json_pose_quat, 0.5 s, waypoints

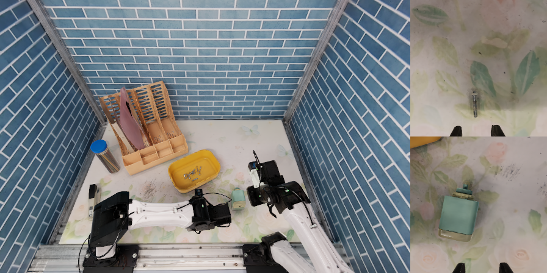R 189 -251 170, 40 11 -91, 27 -96 0, 30. L 117 -40 62, 26 1 -97, 8 -100 1, 22. Camera -122 -51 901, 63 -1 -77, -1 -100 1
{"right": {"position": [0.189, -0.251, 0.170], "rotation": [0.027, -0.968, -0.134, -0.209], "gripper": 0.030}, "left": {"position": [0.117, -0.040, 0.062], "rotation": [0.002, 0.991, 0.039, 0.131], "gripper": 0.022}}

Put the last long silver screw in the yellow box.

{"left": {"position": [0.109, -0.039, 0.035], "rotation": [-0.012, 0.991, 0.039, 0.127]}}
